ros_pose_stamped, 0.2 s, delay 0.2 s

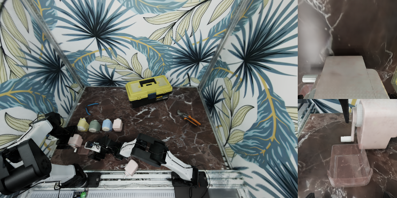R 155 289 26, 4 92 -39, 100 -4 0, 76. L 206 408 63, 2 -7 -100, 100 1 2, 92. Camera -42 -63 801, 62 -2 -78, -1 -100 1
right_pose: {position: {x: 0.1547, y: 0.2892, z: 0.0255}, orientation: {x: -0.601, y: -0.577, z: -0.399, w: 0.382}}
right_gripper: {position: 0.0758}
left_pose: {position: {x: 0.2064, y: 0.4084, z: 0.0630}, orientation: {x: 0.703, y: 0.711, z: -0.018, w: 0.034}}
left_gripper: {position: 0.0922}

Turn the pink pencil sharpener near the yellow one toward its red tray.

right_gripper: {position: 0.0766}
left_pose: {position: {x: 0.2075, y: 0.4065, z: 0.0585}, orientation: {x: 0.706, y: 0.708, z: -0.024, w: 0.031}}
left_gripper: {position: 0.0890}
